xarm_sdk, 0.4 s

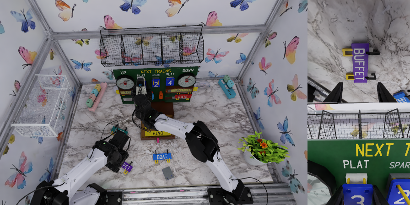R 506 94 259, 100 -1 0, -1 -100 -1, 43. L 161 214 65, 8 -5 -100, 83 -55 9, 50. Camera -89 36 945, 57 0 -82, -3 -100 -2
right.set_servo_cartesian([506.2, 93.6, 258.7, -78.4, -89.3, -101.9])
right.set_gripper_position(390)
left.set_servo_cartesian([160.7, 213.7, 65.0, 174.6, -0.1, 56.3])
left.set_gripper_position(456)

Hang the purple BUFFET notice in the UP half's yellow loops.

right.set_servo_cartesian([508.6, 95.5, 260.5, -72.8, -89.0, -106.7])
right.set_gripper_position(288)
left.set_servo_cartesian([160.7, 213.6, 65.0, 174.6, -0.1, 56.3])
left.set_gripper_position(449)
